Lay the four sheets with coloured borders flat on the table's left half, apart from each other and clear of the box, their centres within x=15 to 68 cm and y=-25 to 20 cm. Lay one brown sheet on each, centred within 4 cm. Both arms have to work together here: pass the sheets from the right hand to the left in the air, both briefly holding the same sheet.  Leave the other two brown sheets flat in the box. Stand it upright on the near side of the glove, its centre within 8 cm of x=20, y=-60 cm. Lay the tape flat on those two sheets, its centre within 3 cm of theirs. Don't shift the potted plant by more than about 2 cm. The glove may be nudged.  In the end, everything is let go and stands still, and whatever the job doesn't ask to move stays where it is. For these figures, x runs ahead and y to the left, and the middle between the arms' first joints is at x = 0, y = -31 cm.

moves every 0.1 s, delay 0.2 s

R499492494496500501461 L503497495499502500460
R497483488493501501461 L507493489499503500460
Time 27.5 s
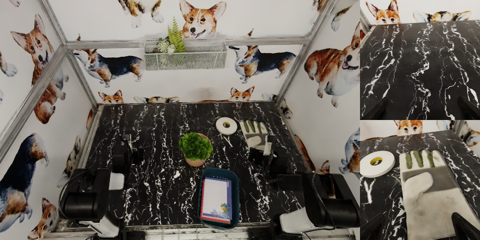C550 R604709373507550586599505489093 L442707376494545589600506504093

R487466474483501502480 L514485476497507500460
R477454462475502504500 L521477467496510499478
R458469445464503505500 L528475458494514499488
R448496428453505505500 L532481452491516500500
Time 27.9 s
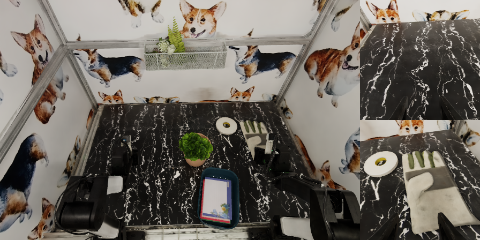C550 R601699370506554584599505490055 L443703372496546589600506502039

R441527417446507503500 L533493445487517501500
R445535415446510499500 L534502442484518502500
R449529419451512497500 L534510439482518502500
R451519425456513496500 L533514438481518503500
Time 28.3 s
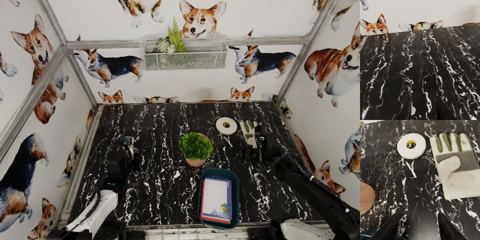C550 R577690357495579562599510495055 L453690360510544589599505487033

R453510432462512496500 L533513438482517503500
R452506437464511497500 L532509438484517503500
R464504448470510498500 L528504443486515503500
R474502458476509498500 L523501447488512503500
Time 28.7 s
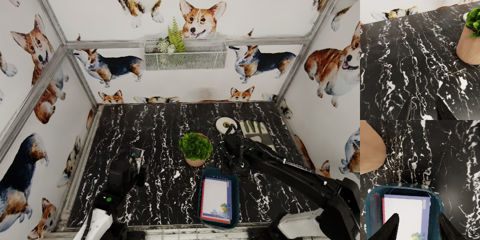C550 R555696337498597524599504490055 L465691342527555579594503466033

R492499471484508497500 L513502459490506504500
R500497480490505497500 L506501470492502503500
R505497487494504497500 L497499486495497502500
R505497491496502497500 L493496495498495501500
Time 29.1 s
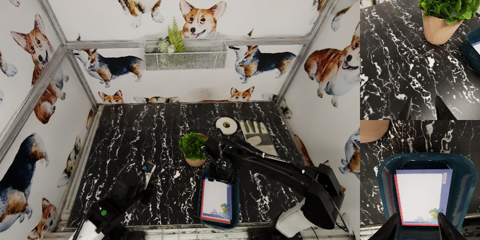C550 R545698327498600504599503483055 L476691326541563566585500447033

R505497493497501497500 L493493500501495500500
R505497493497501497500 L495491502502497499500
R504498494498500498500 L497490502502498499500
R503499496 L498490502
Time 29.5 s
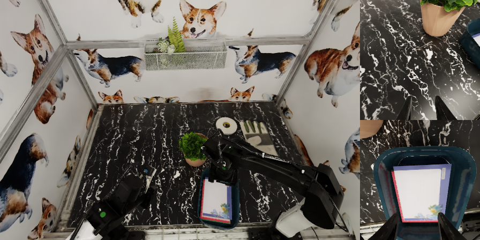C550 R545697326499600502598501481054 L476693323538567564586500449033

R502499498 L499491502
L499494502
L499498501
hold
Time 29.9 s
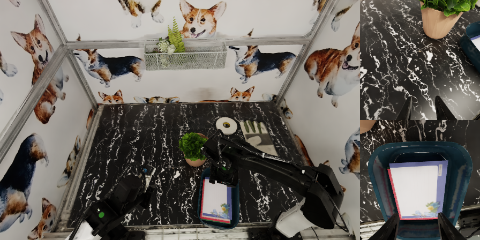C550 R546697324501600500598499481054 L476691323538566565586500449033

hold
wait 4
R502506504500499500500 L508500496500501500500
R504514507500497500500 L517500492500502500500
R507531511500496499500 L533501483500505500500
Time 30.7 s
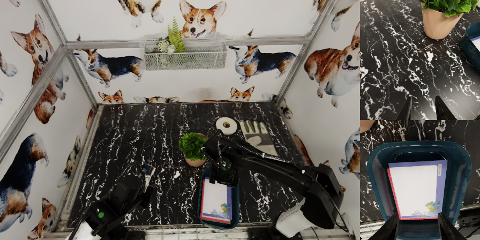C550 R546697324501600500598499481054 L475690323538565566587500450033

R511549511499495498500 L543503479500506500500
R509553508499495498500 L538502483501503499500
R504548507500496499500 L529499491502498498500
R498534507502497501500 L515495501503495496500
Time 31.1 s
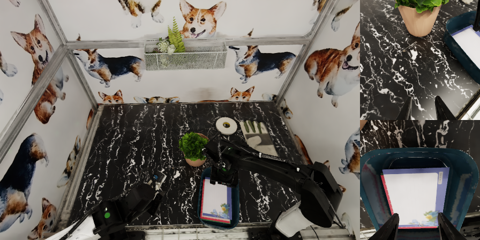C550 R548705326502600499599498483054 L487692315544568559579502439033

R498527506502498501500 L508493504503495496500
R501523503 L503495504502496497500
R504522500 L503497503501498498500
R506518499 L503498501
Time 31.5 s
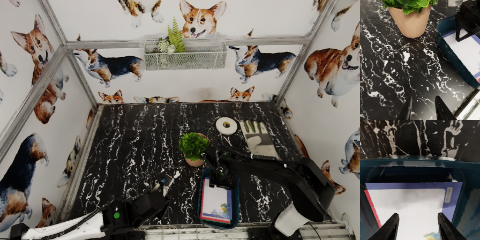C550 R548714327501600499599499485054 L491692314544566561580501440033

R505514499 L503499501
R505510499500499499494 L502499500
R506509499499499498494
R507510498499499498493
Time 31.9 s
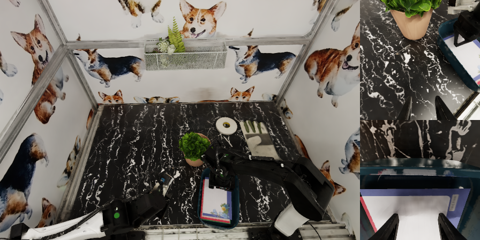C550 R548717328500600500599500486053 L492691315544565562581500442033

R507509498
R506509498499499498489
R505507498499500498491
R505506498499500498460
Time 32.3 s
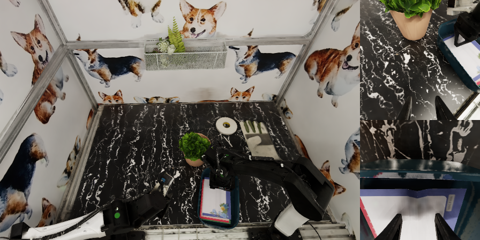C550 R548718328499600501599501486043 L492691315544565562581501441033

R505505497499500498464
R505505497499500498486
R505505497498500497500
R505494497498500497500
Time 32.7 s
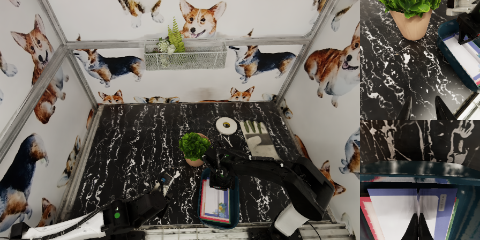C550 R548718328499600501599501487003 L492691315544565562581500441033

R505484497498500497500
R503461497498501497499
R501440498499502498499
R484438497501513500499
R472447491501524500499
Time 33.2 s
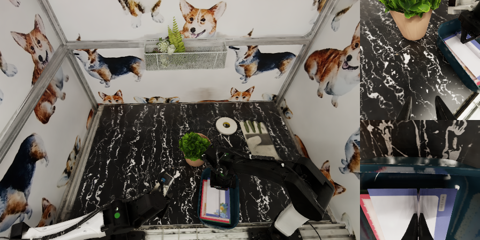C550 R548714328501600499599498487003 L492691315544565562581500441033

R458469480499539499499
R448485476497551498499
R455495480497550498499
R465495486499545499499
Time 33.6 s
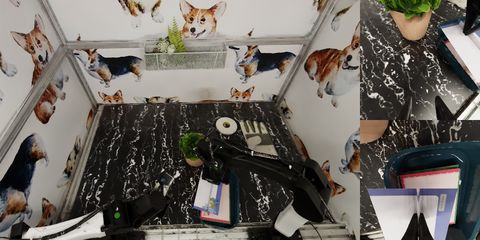C550 R536700326499600501595501468003 L492691315544565562581500441033

R482491493500532499499
R492489497500520500499
R498490498500512500499
R500492497500507499499
